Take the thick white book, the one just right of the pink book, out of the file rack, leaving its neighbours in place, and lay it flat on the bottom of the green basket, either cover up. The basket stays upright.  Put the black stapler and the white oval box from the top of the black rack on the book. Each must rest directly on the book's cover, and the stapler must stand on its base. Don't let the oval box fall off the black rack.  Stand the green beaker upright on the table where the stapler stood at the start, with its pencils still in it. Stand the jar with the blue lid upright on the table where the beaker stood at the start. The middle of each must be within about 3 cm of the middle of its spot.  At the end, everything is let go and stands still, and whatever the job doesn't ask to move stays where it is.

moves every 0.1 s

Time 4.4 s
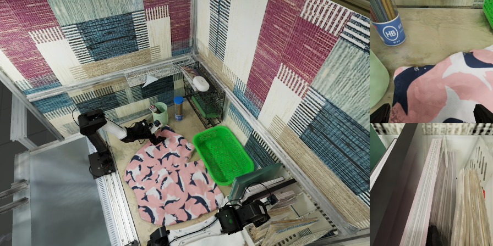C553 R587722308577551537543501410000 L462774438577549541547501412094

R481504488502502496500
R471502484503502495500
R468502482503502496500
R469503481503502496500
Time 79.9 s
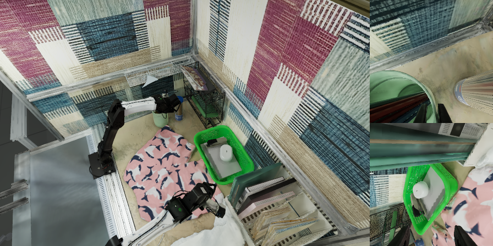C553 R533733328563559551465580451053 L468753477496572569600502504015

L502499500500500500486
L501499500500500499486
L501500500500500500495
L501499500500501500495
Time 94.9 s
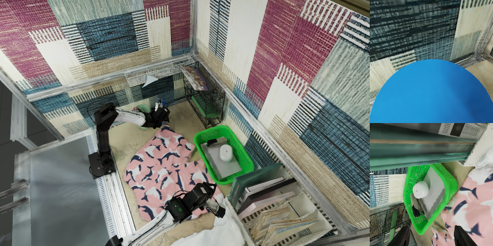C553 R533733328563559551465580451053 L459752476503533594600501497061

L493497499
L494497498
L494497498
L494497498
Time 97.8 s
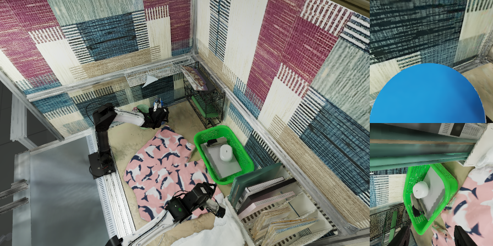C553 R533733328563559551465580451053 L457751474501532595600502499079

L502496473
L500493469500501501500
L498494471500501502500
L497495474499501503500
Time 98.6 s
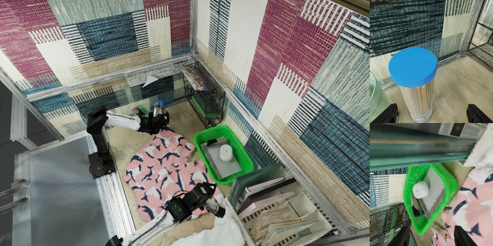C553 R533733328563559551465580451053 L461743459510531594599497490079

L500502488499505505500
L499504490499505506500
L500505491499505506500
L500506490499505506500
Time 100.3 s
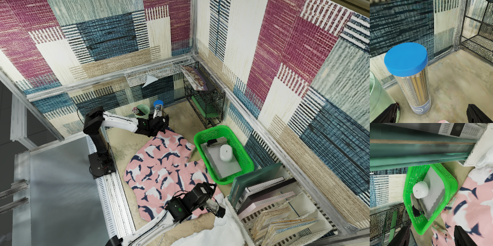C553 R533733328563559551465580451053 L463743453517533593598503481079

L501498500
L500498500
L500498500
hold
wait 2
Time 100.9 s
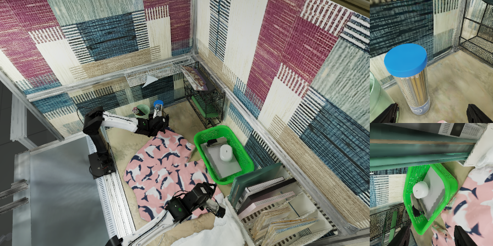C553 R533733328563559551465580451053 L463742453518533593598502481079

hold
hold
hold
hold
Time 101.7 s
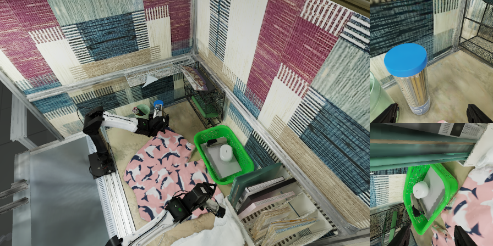C553 R533733328563559551465580451053 L463742453518533593598502481079

hold
hold
hold
hold
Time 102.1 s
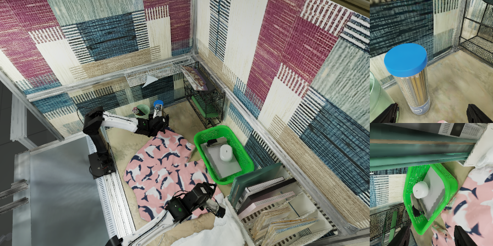C553 R533733328563559551465580451053 L463742453518533593598502481079

done
